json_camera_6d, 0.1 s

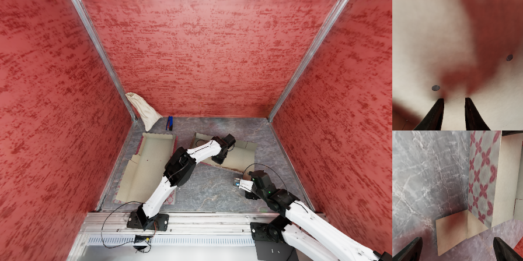R 291 288 724, -7 8 99, 22 -97 9, 83. L 158 188 858, 16 48 86, 53 -78 33, 25. Camera 800, 1 -63 -77
{"right": {"position": [0.291, 0.288, 0.724], "rotation": [-0.972, -0.228, -0.051, 0.223, -0.971, 0.091], "gripper": 0.083}, "left": {"position": [0.158, 0.188, 0.858], "rotation": [-0.831, -0.403, 0.384, 0.532, -0.779, 0.332], "gripper": 0.025}}

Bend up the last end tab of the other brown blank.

{"right": {"position": [0.295, 0.291, 0.736], "rotation": [-0.972, -0.232, -0.036, 0.229, -0.970, 0.076], "gripper": 0.084}, "left": {"position": [0.158, 0.211, 0.878], "rotation": [-0.826, -0.406, 0.390, 0.543, -0.758, 0.362], "gripper": 0.025}}
